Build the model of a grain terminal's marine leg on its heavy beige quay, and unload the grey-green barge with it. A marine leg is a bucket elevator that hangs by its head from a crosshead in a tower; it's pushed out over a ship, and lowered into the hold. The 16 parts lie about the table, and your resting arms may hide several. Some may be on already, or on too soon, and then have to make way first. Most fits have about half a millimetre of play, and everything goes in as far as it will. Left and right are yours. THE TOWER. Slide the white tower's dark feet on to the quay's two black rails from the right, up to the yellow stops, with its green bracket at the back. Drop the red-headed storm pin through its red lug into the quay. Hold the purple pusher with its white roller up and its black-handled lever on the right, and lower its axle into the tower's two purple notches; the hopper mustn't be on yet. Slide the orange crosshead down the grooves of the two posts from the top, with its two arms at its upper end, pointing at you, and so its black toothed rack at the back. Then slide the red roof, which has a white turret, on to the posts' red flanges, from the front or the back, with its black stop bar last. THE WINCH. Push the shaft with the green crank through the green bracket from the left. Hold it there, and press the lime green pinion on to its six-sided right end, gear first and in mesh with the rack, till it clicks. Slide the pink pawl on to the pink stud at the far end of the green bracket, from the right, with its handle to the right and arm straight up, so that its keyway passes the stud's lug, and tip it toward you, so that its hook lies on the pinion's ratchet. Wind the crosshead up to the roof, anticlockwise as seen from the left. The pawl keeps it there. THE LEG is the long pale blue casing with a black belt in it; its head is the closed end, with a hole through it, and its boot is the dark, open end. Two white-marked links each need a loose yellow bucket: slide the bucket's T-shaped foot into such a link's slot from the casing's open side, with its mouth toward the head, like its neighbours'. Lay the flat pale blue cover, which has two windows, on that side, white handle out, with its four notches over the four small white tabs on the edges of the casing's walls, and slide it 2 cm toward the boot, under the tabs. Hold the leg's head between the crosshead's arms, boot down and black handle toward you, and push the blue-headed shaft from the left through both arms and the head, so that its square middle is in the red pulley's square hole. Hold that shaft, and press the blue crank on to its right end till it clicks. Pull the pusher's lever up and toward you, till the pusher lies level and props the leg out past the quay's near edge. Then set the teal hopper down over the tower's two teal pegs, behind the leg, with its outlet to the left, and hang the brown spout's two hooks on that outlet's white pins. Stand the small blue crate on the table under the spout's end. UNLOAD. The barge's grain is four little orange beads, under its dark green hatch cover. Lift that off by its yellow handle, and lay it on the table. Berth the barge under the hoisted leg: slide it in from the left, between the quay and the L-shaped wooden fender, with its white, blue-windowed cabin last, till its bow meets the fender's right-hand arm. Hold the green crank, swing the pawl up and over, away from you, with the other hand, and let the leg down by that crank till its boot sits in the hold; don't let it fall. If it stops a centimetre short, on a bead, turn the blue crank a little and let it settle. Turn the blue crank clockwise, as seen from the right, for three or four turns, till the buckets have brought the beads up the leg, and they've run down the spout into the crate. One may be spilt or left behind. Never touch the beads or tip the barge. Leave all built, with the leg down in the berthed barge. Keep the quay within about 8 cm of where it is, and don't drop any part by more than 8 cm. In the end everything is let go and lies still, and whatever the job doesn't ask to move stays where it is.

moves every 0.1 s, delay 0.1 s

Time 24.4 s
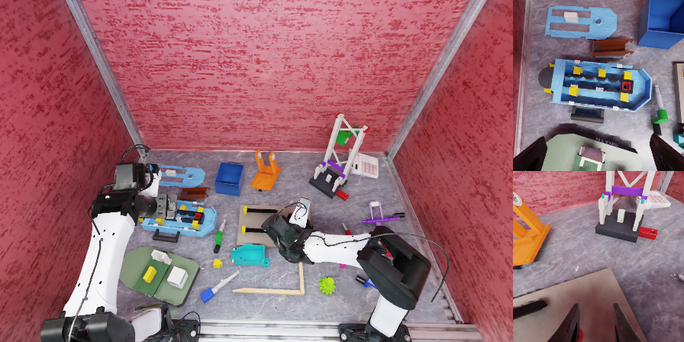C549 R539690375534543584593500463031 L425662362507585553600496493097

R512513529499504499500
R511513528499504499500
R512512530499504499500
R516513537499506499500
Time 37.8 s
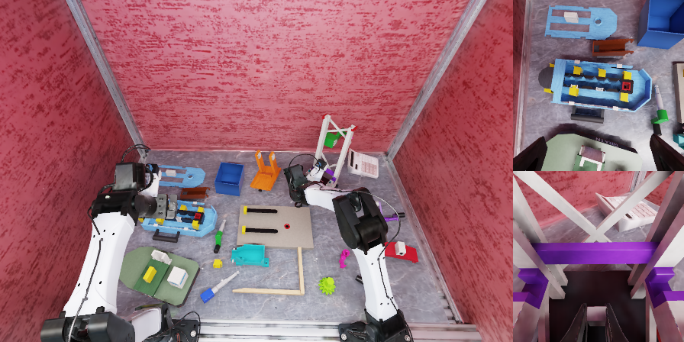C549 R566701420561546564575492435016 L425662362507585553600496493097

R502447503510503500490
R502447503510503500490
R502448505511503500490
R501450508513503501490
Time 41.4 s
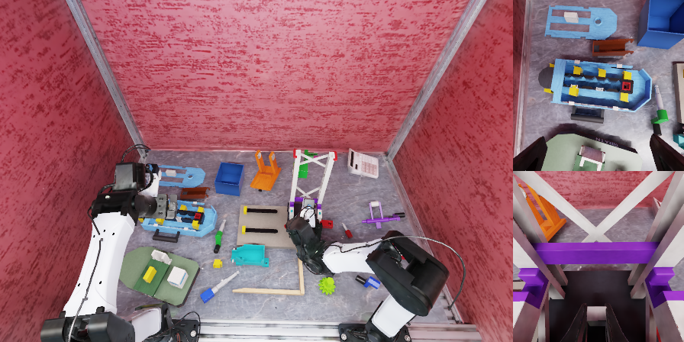C549 R542692375513539591599494488016 L425662362507585553600496493097

R486521496498492502490
R487523495497492501490
R487523495497493501490
R488521495497493501490
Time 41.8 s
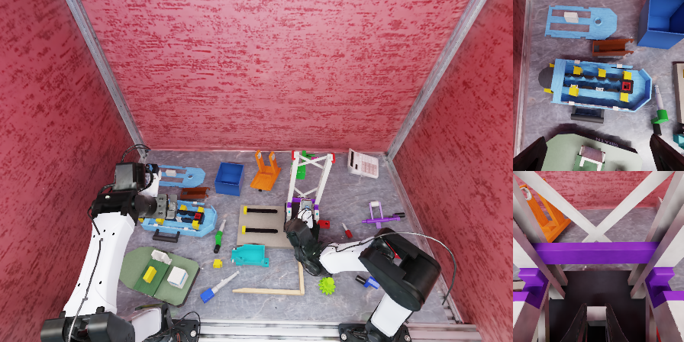C549 R540695375512538592599495490016 L425662362507585553600496493097

R490517495498493502490
R491513496498494502490
R492511496498494502490
R492511495498494502490
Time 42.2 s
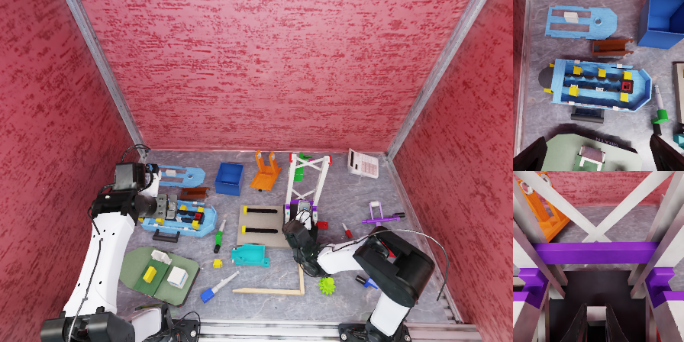C549 R539696375511538592599494490016 L425662362507585553600496493097

R493512495498494502490
R493511495498494502490
R493511496497494501490
R494509497497495501490
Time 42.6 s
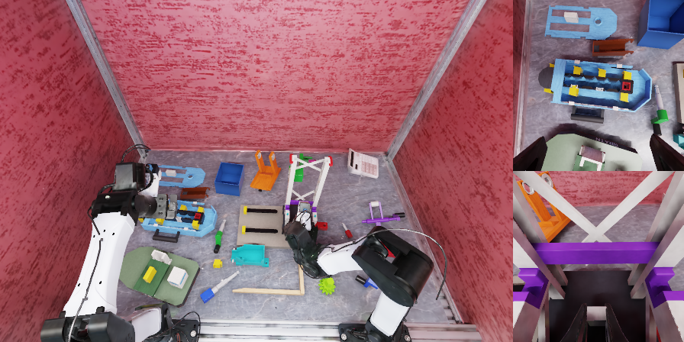C549 R539697375509538592600496492016 L425662362507585553600496493097

R495505498498496501490
R497504498
R499504498
R500504498
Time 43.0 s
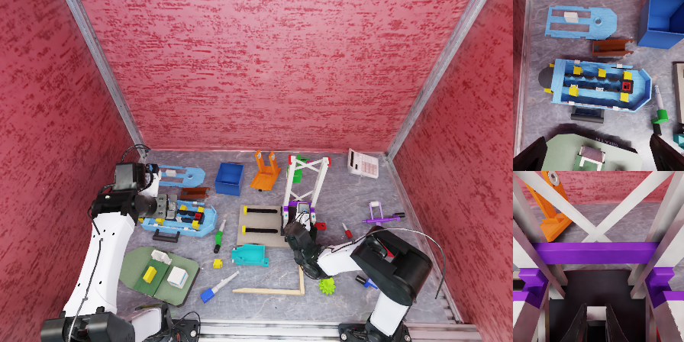C549 R538698375506539592600497495016 L425662362507585553600496493097

R500504498
R500504498
R500504498
R500504498
R501504498
R501504498
R500504498
R501504498
R501504498
R500504498
R501504498
R501504498
R501504498
R500502498
R499501497
R497501497
R495502497
R495502497
R496502498
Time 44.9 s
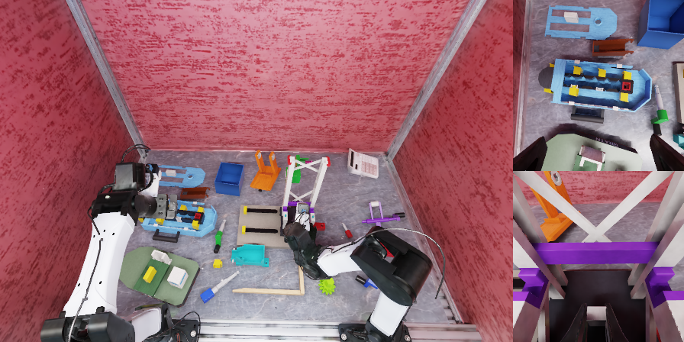C549 R537698374505539592600497496016 L425662362507585553600496493097

R497502499
R498502499
R498502499
R498502499
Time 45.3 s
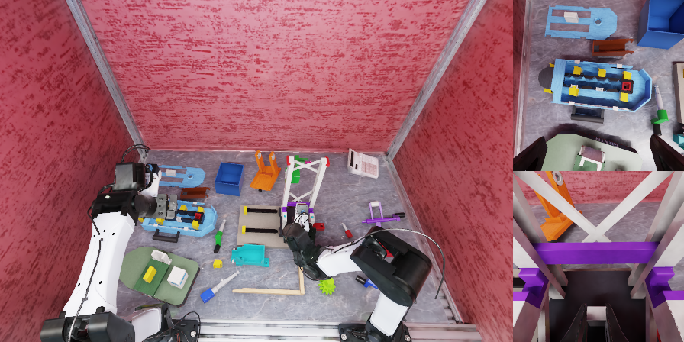C549 R537698374505539592600497496016 L425662362507585553600496493097

R499502500
hold
hold
hold
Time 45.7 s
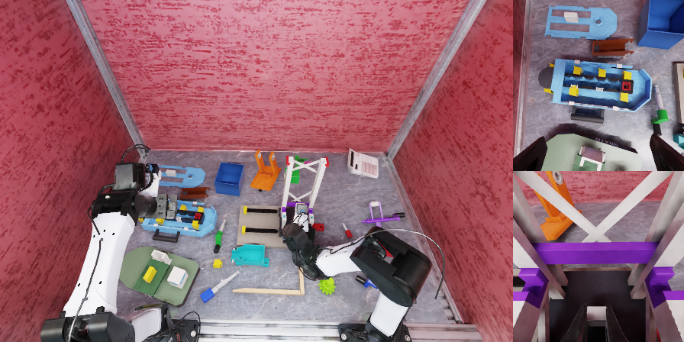C549 R536698374506539592600497495016 L425662362507585553600496493097

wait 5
R500501501
R499501501
R498501502
hold
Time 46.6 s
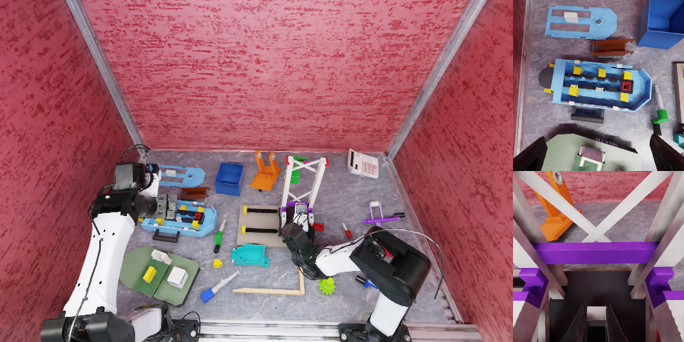C549 R536698374506539592600497495016 L425662362507585553600496493097

hold
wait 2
R498501500
R497501500
R495501500
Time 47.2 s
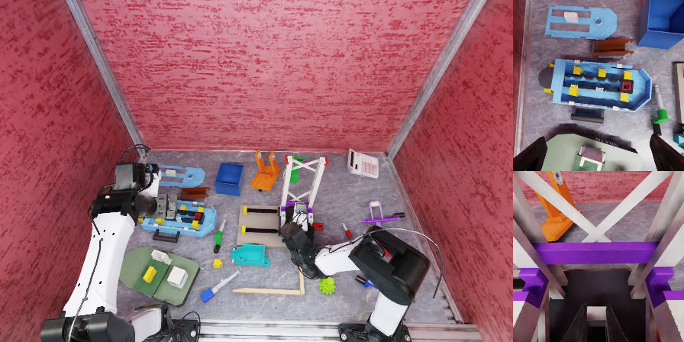C549 R535698374506539592600497495016 L425662362507585553600496493097

R494501499
R494501499
R494501498
R491501498
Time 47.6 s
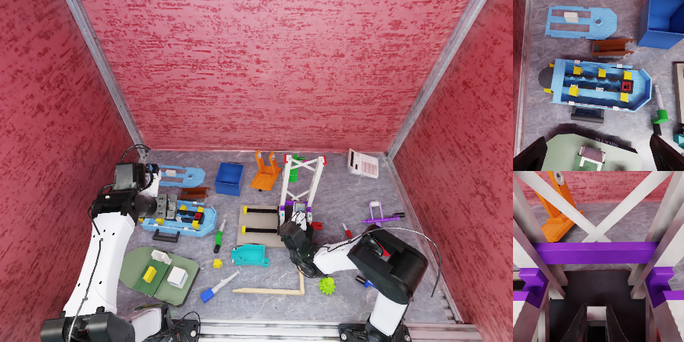C549 R535698375506539592600497495016 L425662362507585553600496493097

R488501498
R500500500
R500500500500500500490
R501499499
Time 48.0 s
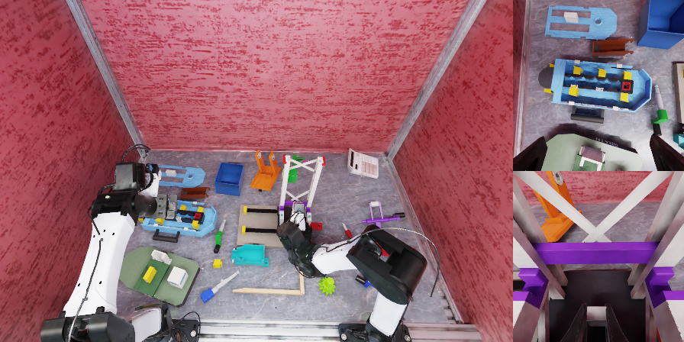C549 R534698375508539592600496493016 L425662362507585553600496493097

R499500499
R499499498
R498499497500497500490
R498499497
R499499498
R496499498
R494499498
R491499498
R490499499
R488499499
R485499499500497499490
R483499500500496499490
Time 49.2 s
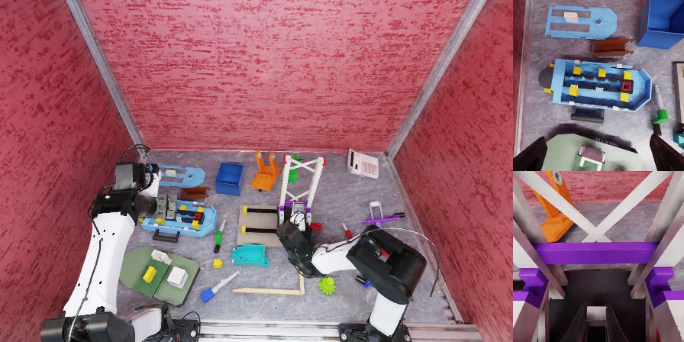C549 R534698374508539592600496493016 L425662362507585553600496493097

R482499500500496500490
R482499501500496500490
R481499501500496500490
R483499501
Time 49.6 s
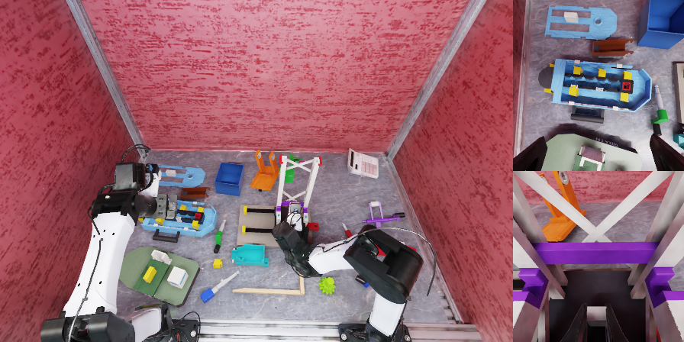C549 R531698374507540592600496494016 L425662362507585553600496493097

R488498500
R490499500
R489499500
R490499500
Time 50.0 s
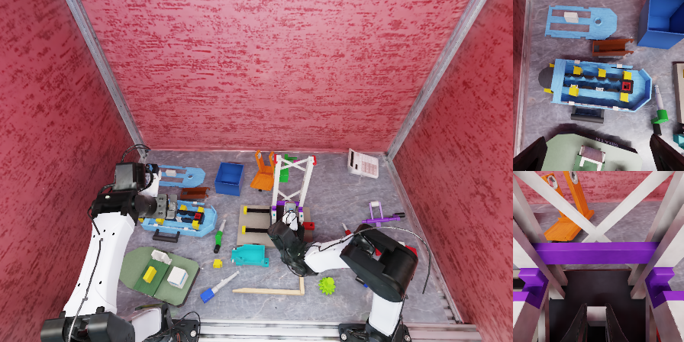C549 R527698375505540592600497496016 L425662362507585553600496493097

R490499499
R490499499
R491499500
R490499500
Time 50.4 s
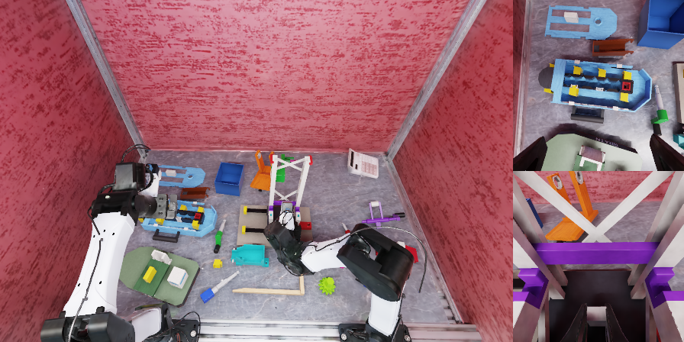C549 R524698375505540592600497496016 L425662362507585553600496493097

R490499500
R491499500
R491499500
R491498500
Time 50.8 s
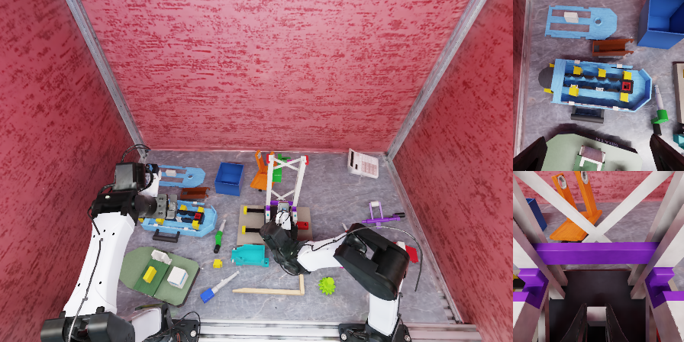C549 R522698375505540592600497496016 L425662362507585553600496493097

R491499500
R490499500
R490499500
R491499500
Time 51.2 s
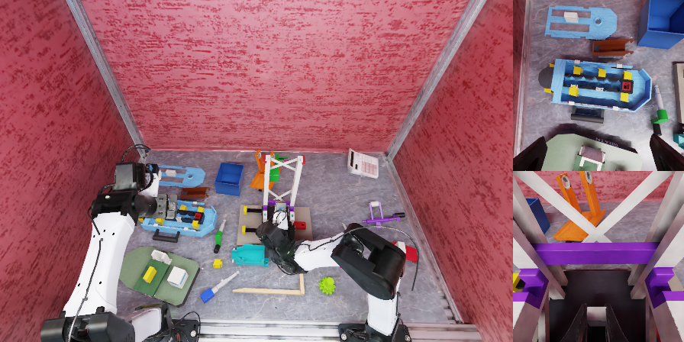C549 R520698375505540592600497496016 L425662362507585553600496493097

R491499500
R490499500
R491499500
R490499500
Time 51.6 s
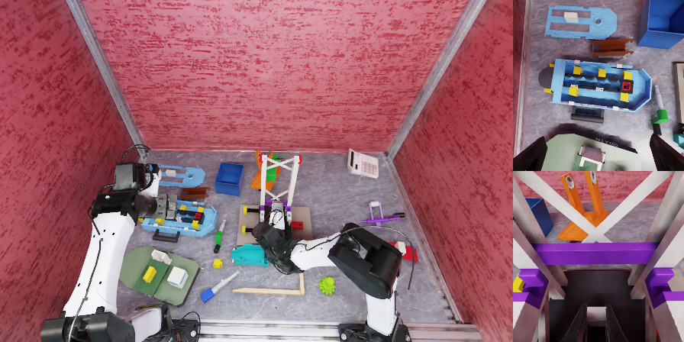C549 R517698375505540592600497496016 L425662362507585553600496493097

R491499500
R491498500
R491499500
R490499500
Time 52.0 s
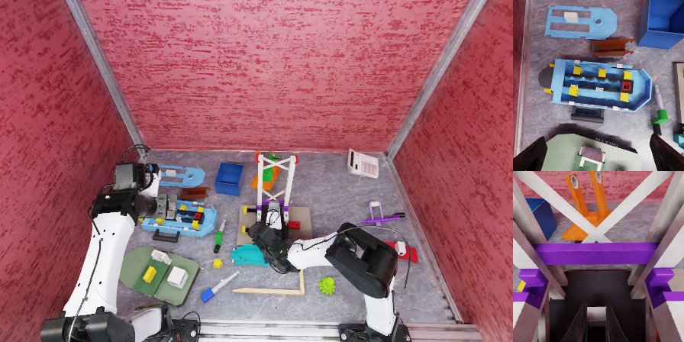C549 R514698376505540592600497496016 L425662362507585553600496493097

R491499500
R491499500
R491499500
R491499500
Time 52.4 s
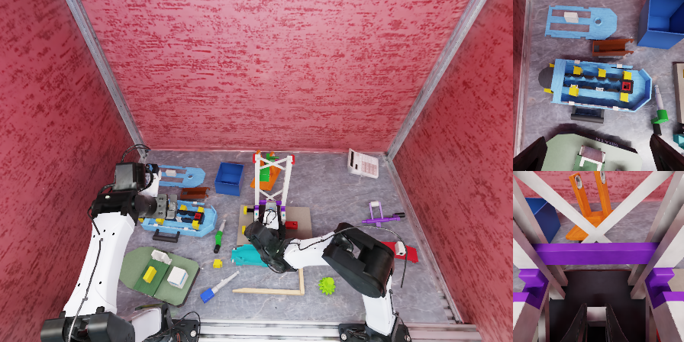C549 R512698376505540592600497496016 L425662362507585553600496493097

R490499500
R490499500
R491499500
R491499501
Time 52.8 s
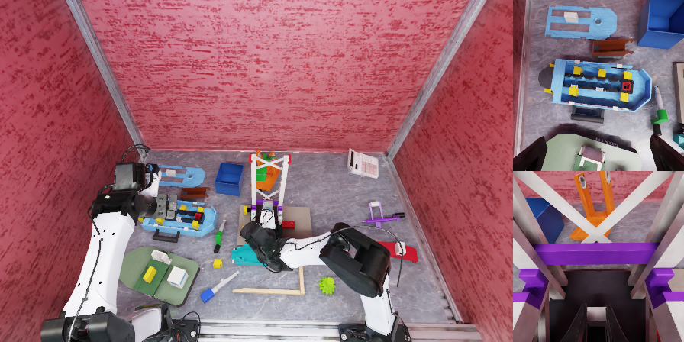C549 R509698376505540592600497496016 L425662362507585553600496493097

R491499501
R491499500
R491499501
R490498501
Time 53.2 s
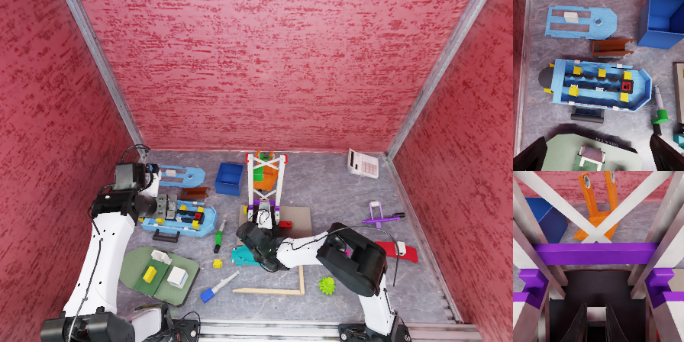C549 R506698376505540592600497496016 L425662362507585553600496493097

R491499501
R494499500
R494499501
R494499501
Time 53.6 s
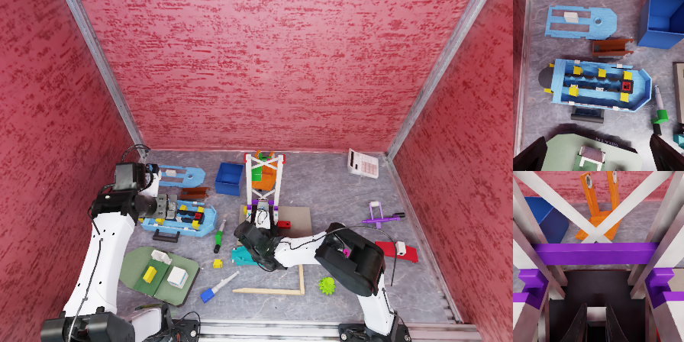C549 R505698376505540591600496496016 L425662362507585553600496493097

R494499500
R494499501
R494499501
R494499501
R494499501
R497499500500499500514
R500500499500499500514
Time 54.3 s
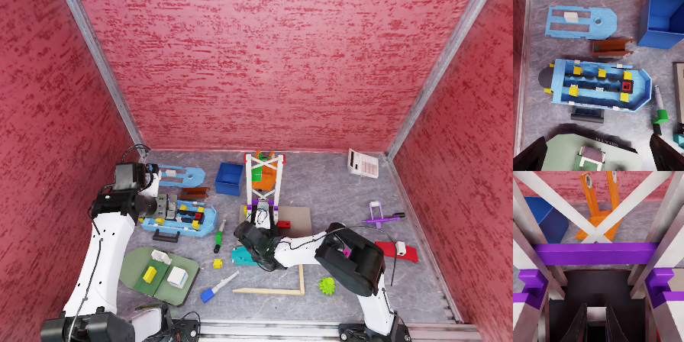C549 R505698376505540591600496496016 L425662362507585553600496493097

R500500499500499499512
R503498500
R504489488
R504481477502502498500
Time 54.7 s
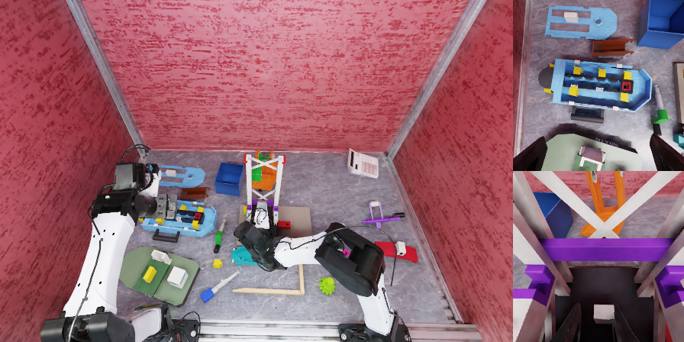C549 R504699376502543590600498499028 L425662362507585553600496493097

R504473467502502498500
R504464461503502500500
R517465462501504500500
R536473467497507498500
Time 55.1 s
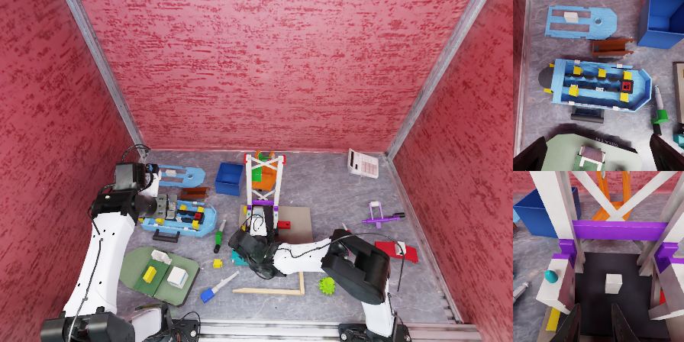C549 R500695366499545589600498503029 L425662362507585553600496493097

R543485477497509495500
R550493482495509494500
R552498482493507494500
R556500481490506494500
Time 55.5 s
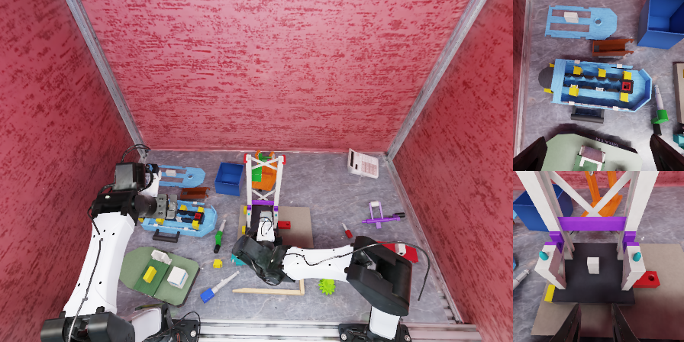C549 R508692358503551586600497499029 L425662362507585553600496493097

R556498487491504496500
R556499493493502497500
R556503496494500497500
R553504499495497497500
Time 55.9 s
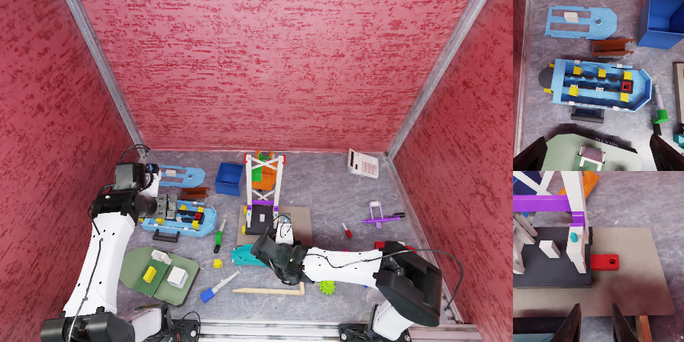C549 R524694354507561579600495495029 L425662362507585553600496493097

R548502503496494498500
R545500505497492499500
R529497505499493499500
R527498505500492498508
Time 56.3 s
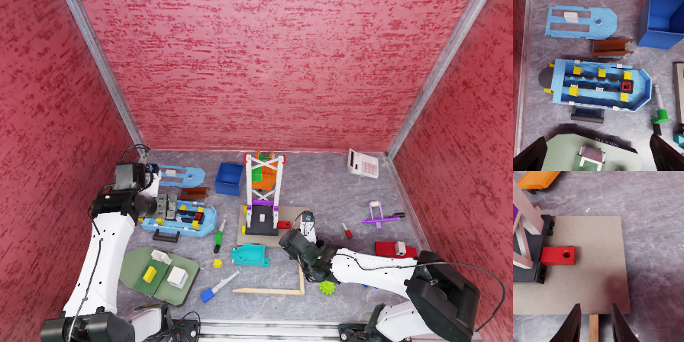C549 R541697355506568573600495497029 L425662362507585553600496493097

R530500505499491498508
R542503505498491498500
R531499504500493498500
R526499504500491498500
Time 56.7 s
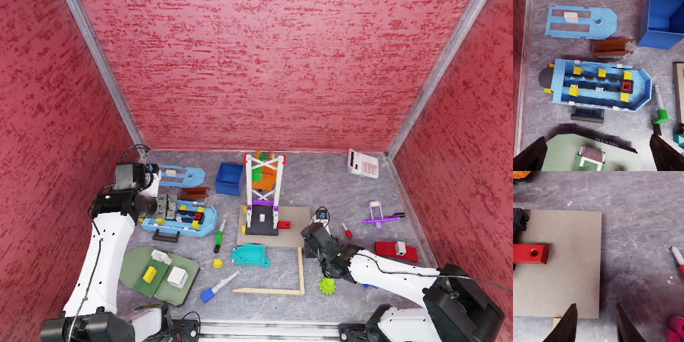C549 R552698356503572570600496501036 L425662362507585553600496493097

R528501504500489498500
R541504505499491498500
R530501503500492498500
R525500503500489498500
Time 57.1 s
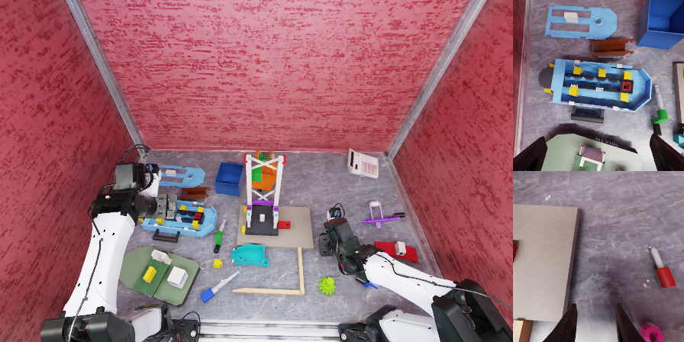C549 R562700358499575566600497505036 L425662362507585553600496493097

R527502503499488498500
R537503504499490498500
R527502501500490498500
R519503499500488497500
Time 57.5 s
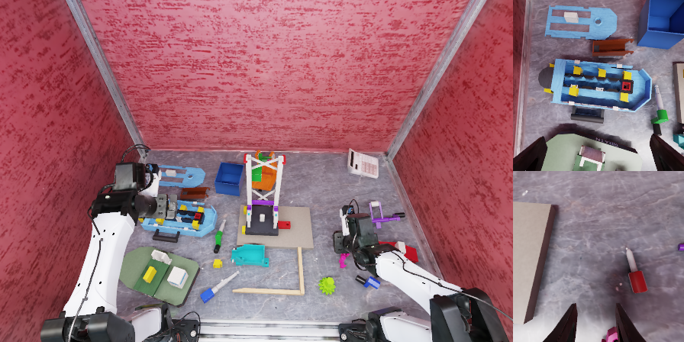C549 R574701360496578563600499508036 L425662362507585553600496493097

R515504498500489497500
R517504499499491497500
R517505499499493497500
R513503499499493497500
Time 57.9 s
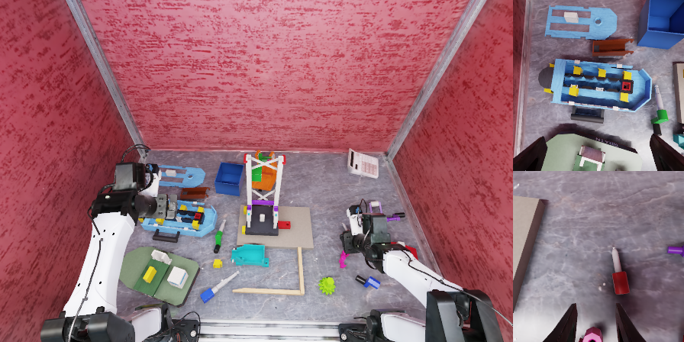C549 R580703360491579561599500515036 L425662362507585553600496493097

R511499501501494497500
R509497502501494497500
R510496504502495497500
R510497504501496496500
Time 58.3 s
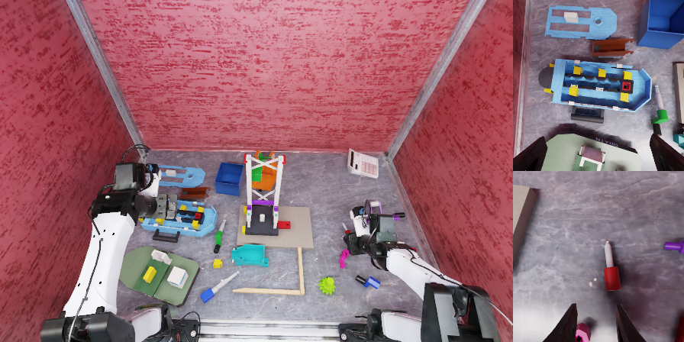C549 R583704359488580559598501518036 L425662362507585553600496493097

R511498503501496496500
R508497502501497496500
R506496502502497497500
R503496501502498497500
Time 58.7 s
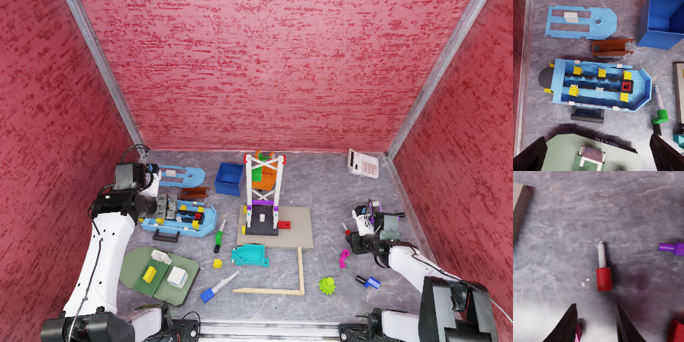C549 R585705360487581558598501520036 L425662362507585553600496493097

R503496501502498497500
R504496501502499497500
R504496502502499497500
R504496502502499497500
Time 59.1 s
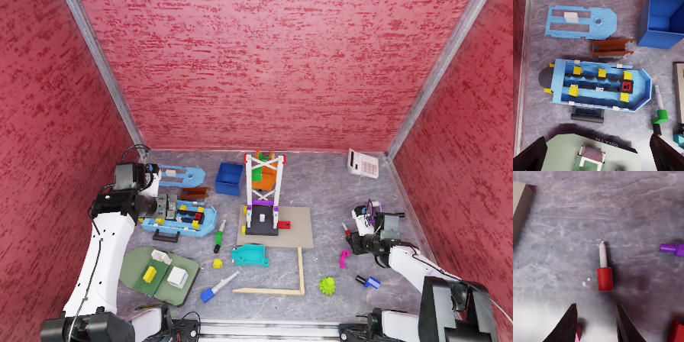C549 R585705360486581557598501521036 L425662362507585553600496493097

R503496502502500497500
R502496502
R502496501
R501498501
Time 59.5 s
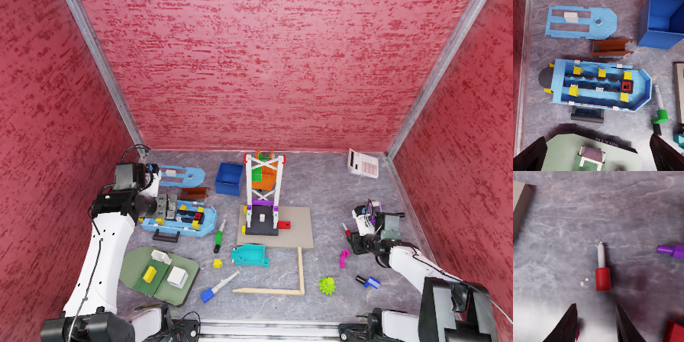C549 R586704360487580558598499522036 L425662362507585553600496493097

hold
hold
hold
hold
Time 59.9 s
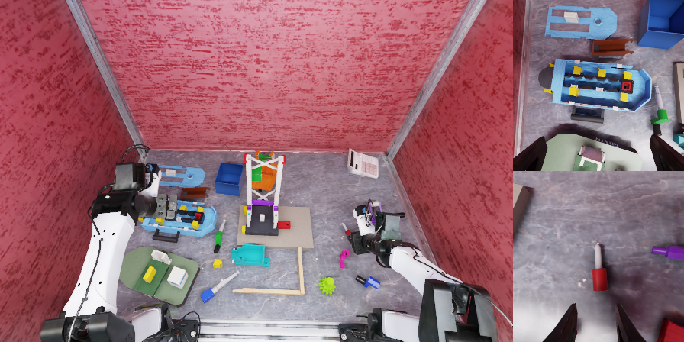C549 R587704360489580559598498521036 L425662362507585553600496493097

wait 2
R500508506500497500500
R500514511500494500500
R500514511500494500500
R498510514501495501500
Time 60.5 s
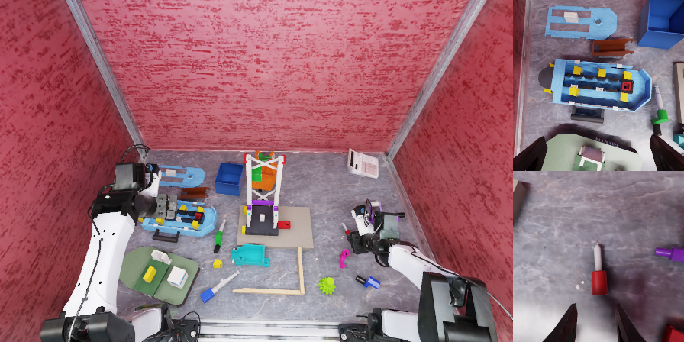C549 R586707361488581557597498523036 L425662362507585553600496493097

R497502517504496501500
R497502518504496501500
R497502513502497501500
R497501508501498501500
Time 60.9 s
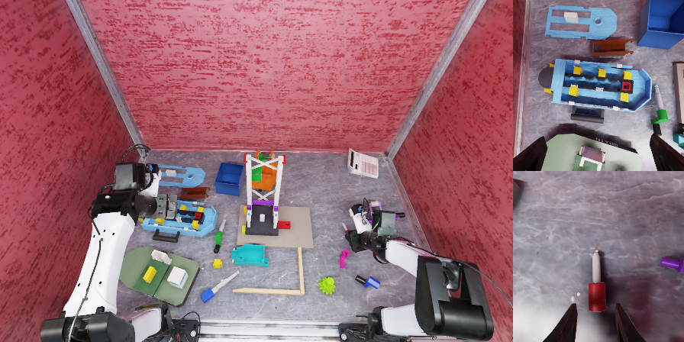C549 R586709364487581558597497526036 L425662362507585553600496493097

R497500505
R497503503
R497506502
R497509502
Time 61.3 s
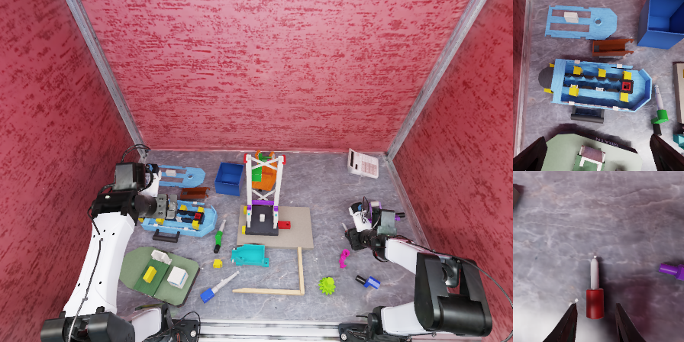C549 R587709366487580559597496526036 L425662362507585553600496493097

R497511501
R497512500
R497512499
R497511498
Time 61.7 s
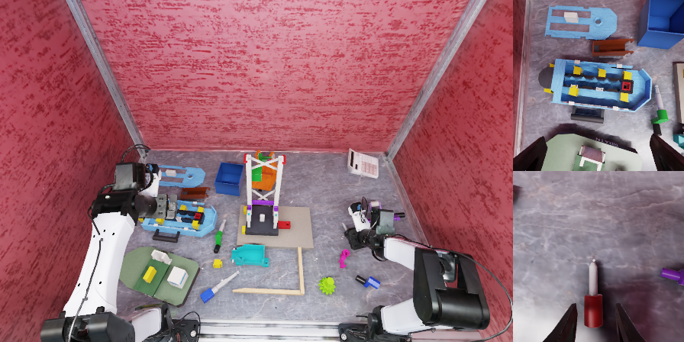C549 R587710367487579559596496526036 L425662362507585553600496493097

R497510496
R496509495
R496509494
R497510493498499502500
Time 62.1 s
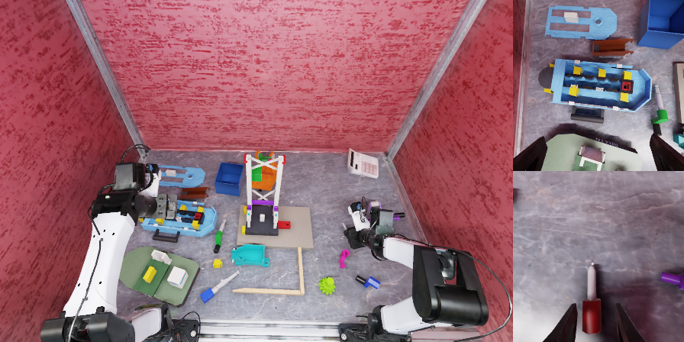C549 R587710368487579560596496526036 L425662362507585553600496493097

R497509493498499502500
R498506495
hold
hold
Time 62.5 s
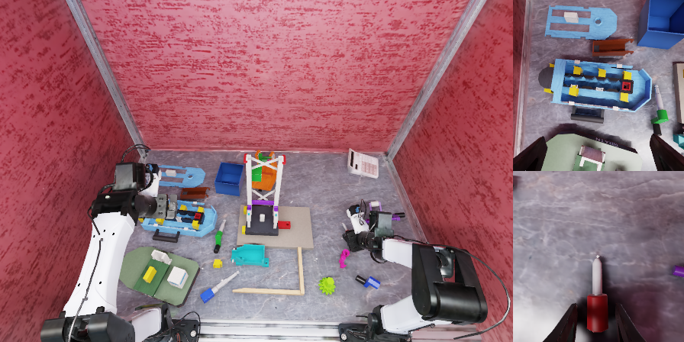C549 R586713366486580558596497527036 L425662362507585553600496493097

hold
hold
hold
hold
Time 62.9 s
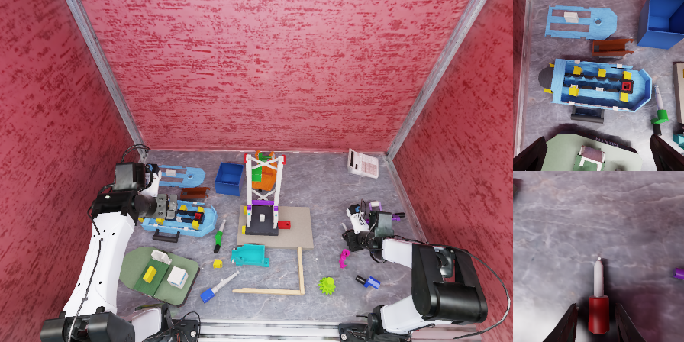C549 R585713366485579559596498528036 L425662362507585553600496493097

R500500499499500499464
R500500499499500499464
R501500500499500499484
R502500500499500499484
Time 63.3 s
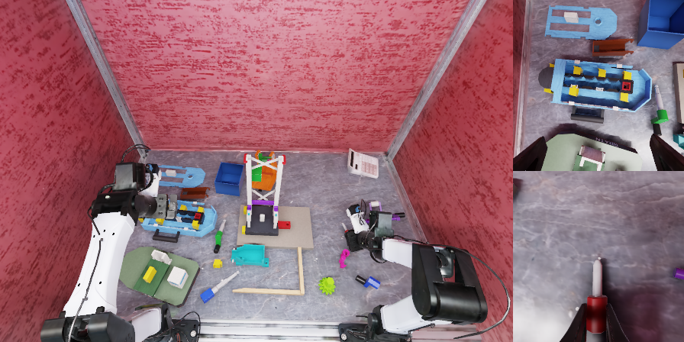C549 R585713366485579559596498528017 L425662362507585553600496493097

R501500500499500499484
hold
hold
hold
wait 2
